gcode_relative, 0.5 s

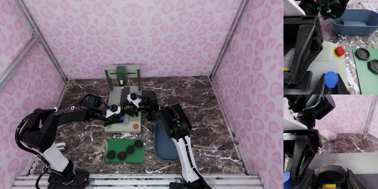R 388 82 109, -10 99 -6, 99 10 -4, 51. L 313 86 94, 11 -87 -48, -99 -12 0, 19. Camera -123 -116 898, 62 10 -78, 12 -99 -3

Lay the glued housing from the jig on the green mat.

T1 G91 G1 X4.3 Y-17.6 Z42.6 A-2.7 B0.3 C-2.2 S38.2
T2 G91 G1 X0.0 Y0.0 Z0.0 A0.0 B0.0 C0.0 S13.3
